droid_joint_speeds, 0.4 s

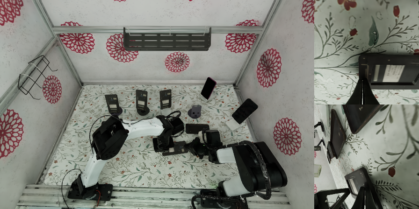R joints 11 86 16 17 -36 55, 249 -154 19, 39 67 -63, -31 -55 -78, 1. L joints -55 124 90 -58 3 -68, 217 -27 21, -5 0 -100, 21 -98 -1, 1. Camera -148 -35 867, 63 5 -78, 6 -100 -2

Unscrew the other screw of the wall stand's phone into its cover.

[0.00, 0.00, 0.00, 0.00, 0.00, 0.00, 0.99, -0.01, -0.04, 0.01, -0.02, -0.03, -0.58, 1.00]
